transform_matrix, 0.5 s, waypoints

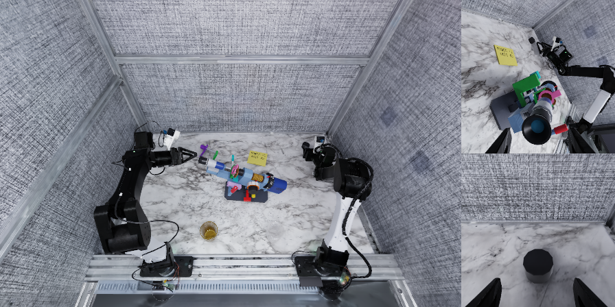R 576 -397 62, 96 0 -27, 0 -100 -1, 66. L 354 213 268, 36 -88 -31, -45 -45 77, 53. Camera -132 55 878, 63 0 -78, 0 -100 0
right matrix: 0.273 0.003 0.962 0.576 -0.007 -1.000 0.005 -0.397 0.962 -0.008 -0.273 0.062; gripper: 0.066
left matrix: 0.820 -0.446 0.359 0.354 0.142 -0.449 -0.882 0.213 0.555 0.774 -0.305 0.268; gripper: 0.053

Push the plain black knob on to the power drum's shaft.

right matrix: 0.259 0.007 0.966 0.608 0.003 -1.000 0.006 -0.398 0.966 0.001 -0.259 0.044
left matrix: 0.806 -0.458 0.374 0.355 0.140 -0.466 -0.873 0.215 0.575 0.757 -0.312 0.269; gripper: 0.054
